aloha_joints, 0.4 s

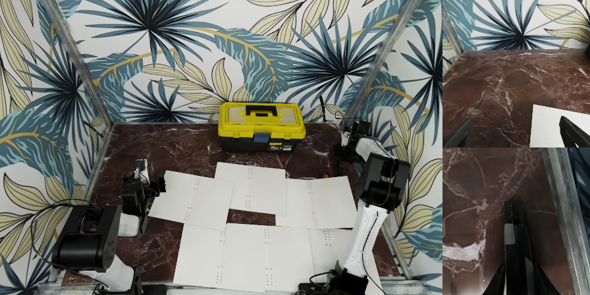R joints -21 136 105 -34 -3 -7, 526 -489 19, 42 -10 -90, -22 -98 1, 32. L joints -1 91 19 55 -2 0, 391 303 103, 95 1 -30, 1 -100 -1, 95. Camera -116 48 897, 62 -2 -78, -1 -100 1
[-0.010, 1.592, 0.335, 0.960, -0.027, -0.007, 1.00, -0.362, 2.369, 1.840, -0.592, -0.044, -0.124, 0.34]

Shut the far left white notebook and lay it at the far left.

[-0.010, 1.592, 0.335, 0.960, -0.027, -0.007, 1.00, -0.371, 2.325, 1.850, -0.658, -0.065, -0.135, 0.56]
